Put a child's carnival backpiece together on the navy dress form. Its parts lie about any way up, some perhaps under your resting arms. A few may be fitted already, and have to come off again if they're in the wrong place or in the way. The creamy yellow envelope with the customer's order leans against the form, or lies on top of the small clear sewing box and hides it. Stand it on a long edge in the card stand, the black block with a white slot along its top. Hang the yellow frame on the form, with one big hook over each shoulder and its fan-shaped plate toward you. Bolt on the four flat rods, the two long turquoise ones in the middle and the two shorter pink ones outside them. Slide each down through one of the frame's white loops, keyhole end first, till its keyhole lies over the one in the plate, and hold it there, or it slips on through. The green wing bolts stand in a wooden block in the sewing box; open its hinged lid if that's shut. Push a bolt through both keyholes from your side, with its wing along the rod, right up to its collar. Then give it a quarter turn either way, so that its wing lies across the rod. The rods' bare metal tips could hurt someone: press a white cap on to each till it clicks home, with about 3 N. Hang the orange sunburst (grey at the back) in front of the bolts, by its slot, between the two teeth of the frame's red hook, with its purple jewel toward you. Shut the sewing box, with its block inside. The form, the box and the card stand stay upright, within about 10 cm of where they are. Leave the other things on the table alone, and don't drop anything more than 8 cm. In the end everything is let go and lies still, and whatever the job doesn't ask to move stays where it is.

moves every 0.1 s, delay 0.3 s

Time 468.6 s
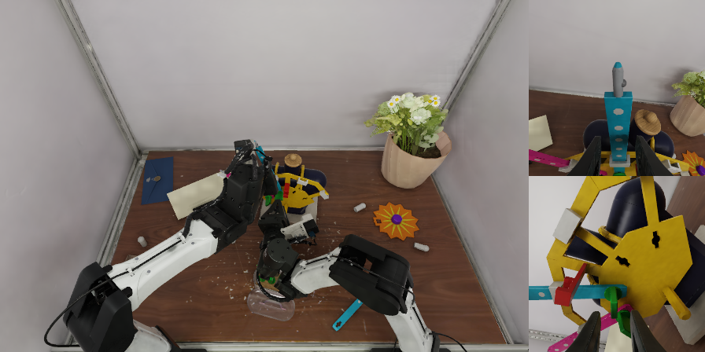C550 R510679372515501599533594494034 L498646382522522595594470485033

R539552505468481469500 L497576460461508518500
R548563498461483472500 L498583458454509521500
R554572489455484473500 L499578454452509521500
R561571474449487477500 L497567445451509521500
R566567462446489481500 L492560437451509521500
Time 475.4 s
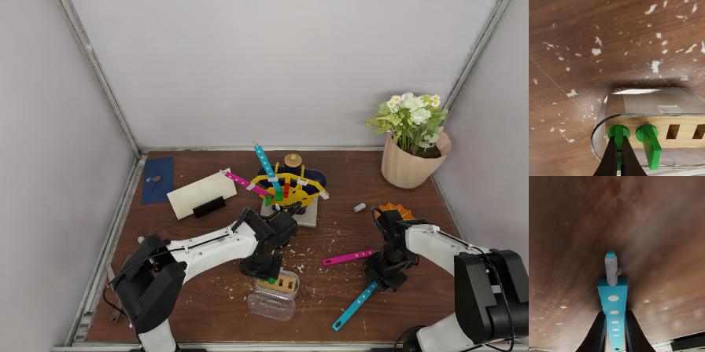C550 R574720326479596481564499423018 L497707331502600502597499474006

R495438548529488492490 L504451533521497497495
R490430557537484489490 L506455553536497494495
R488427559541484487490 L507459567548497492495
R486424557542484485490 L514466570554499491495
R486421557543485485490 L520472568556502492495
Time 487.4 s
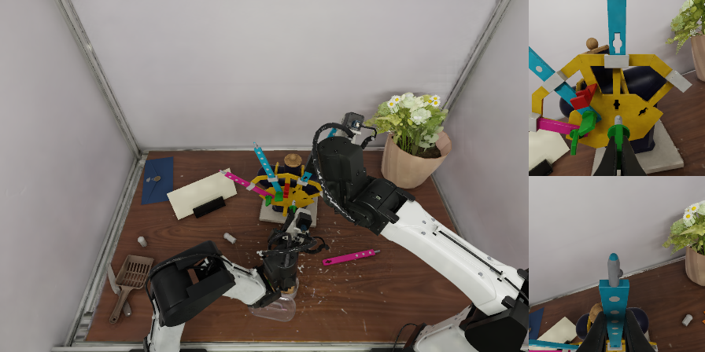C550 R537625378506529596595529486018 L519678367516497599594531485006

R500493502503502504490
R500493503503502504490
R499494503503501504490
R499496503502501503490
R499500502
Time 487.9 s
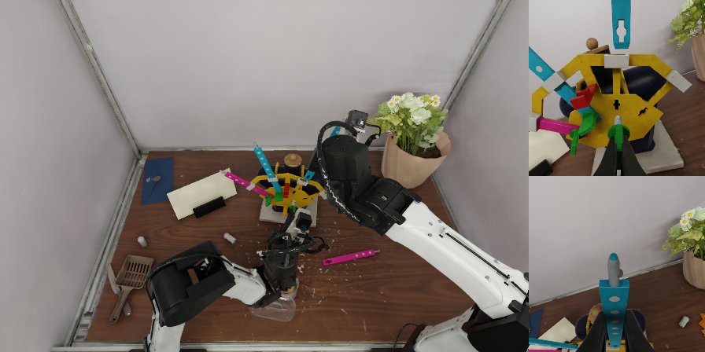C550 R538623377506528596595528486018 L519678367516497599594531485006

R499502501
R499502501
R499503501
R499503501
R499503501
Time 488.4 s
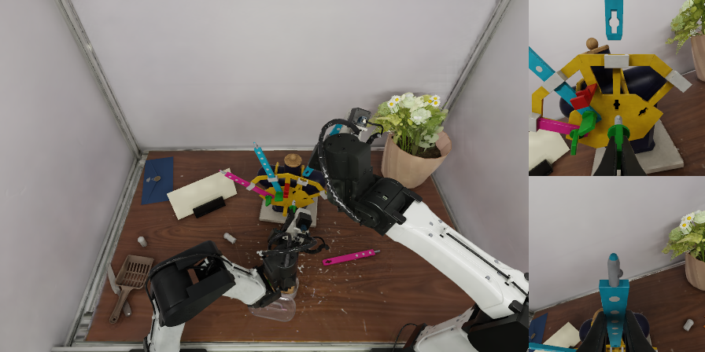C550 R538620377506525597594531486018 L519678367516497599594531485006

R499503501
R499503501
R499503501
R499503500
R499503500500500500490
R500505499
R499508498
R499511498
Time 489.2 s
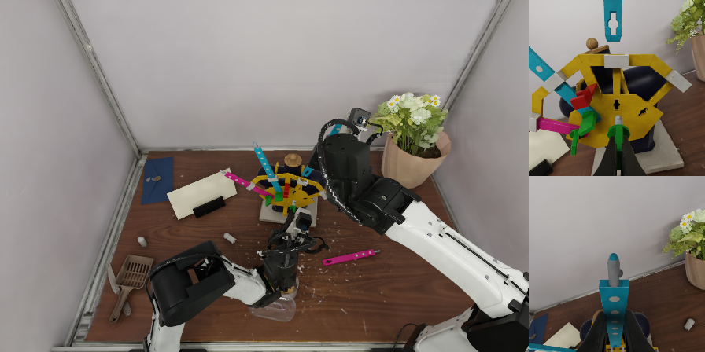C550 R538621378506525597594532486018 L519678367516497599594531485006

R500511497
R501506497
R502501497
R502499496
R502500496
R502500496
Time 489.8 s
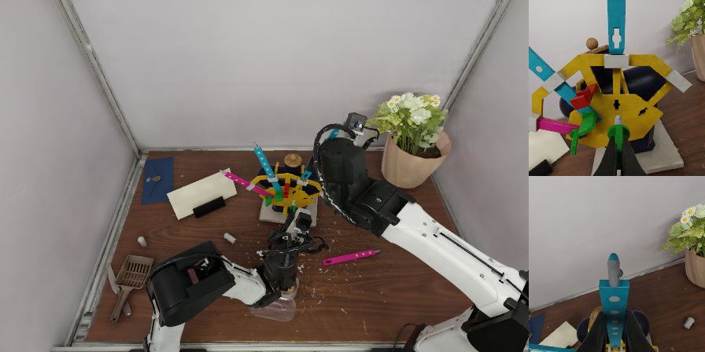C550 R538624378507526596594531485018 L519678367516497599594531485006

R502500496
R502499496
R501499497
R500499498
hold
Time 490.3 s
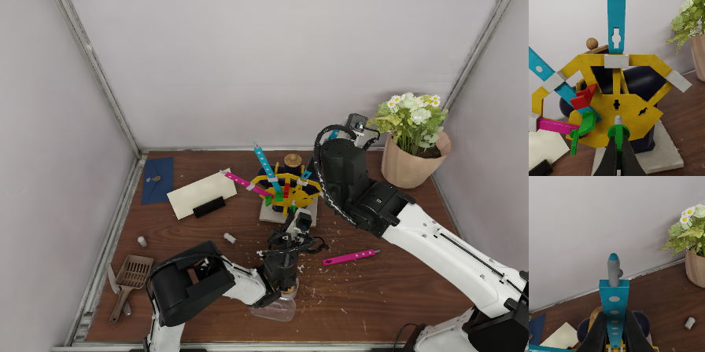C550 R538624378507525596594532485018 L519678367516497599594531485006

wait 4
R500500499
R500500498
R499501497
R498501497
R498502499
hold
hold
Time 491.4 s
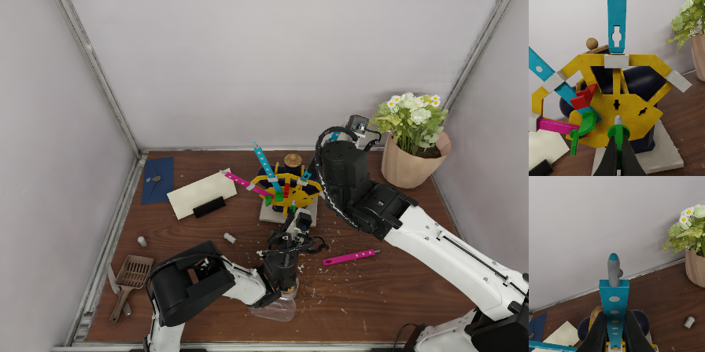C550 R538624377506525597594532485018 L519678367516497599594531485006

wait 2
R500501502
R499502502
R499503502
R499505502
R498507502
R498507502
R498505502
R498503501
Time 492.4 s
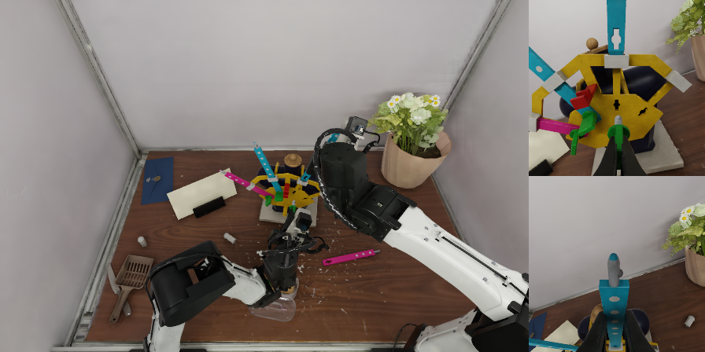C550 R538625376507525597594532485018 L519678367516497599594531485006

R499502501
hold
hold
hold
hold
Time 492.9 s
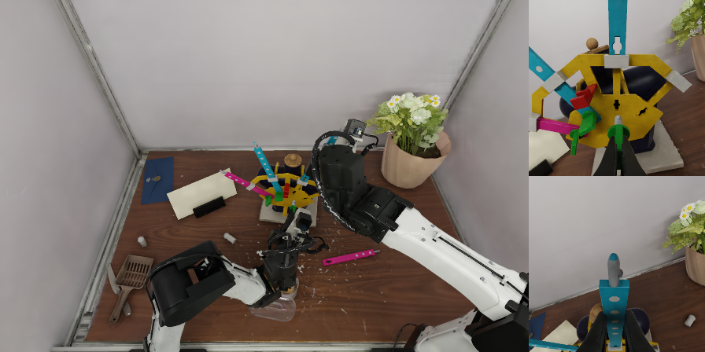C550 R537626377507525597594532485018 L519678367516497599594531485006

R498500501 L500501500
R496501502502500502490 L500501501500501500495
R494508503 L500502503
R491516504 L500502505
R490520504 L500503505
R489521504 L501503505
R488524504 L503503506
R488525505 L504503506
R488526505500500501490 L504504507
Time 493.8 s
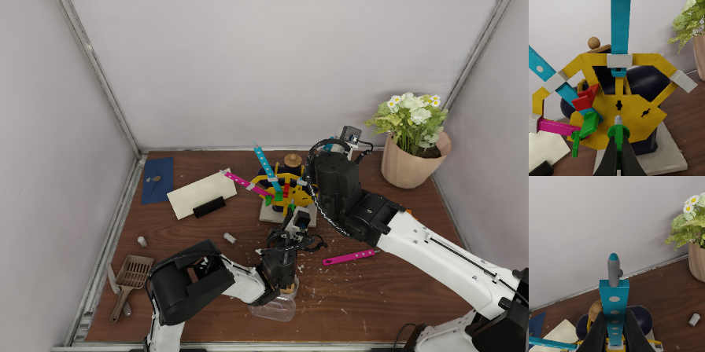C550 R536631377506524597593533486018 L518678368516497599594531486006

R487531505499499499490 L505506507
R485534505497498498490 L504507506
R485535504495497496490 L504509505
R486532504494496495490 L504510503
R490519501495496496490 L504511503
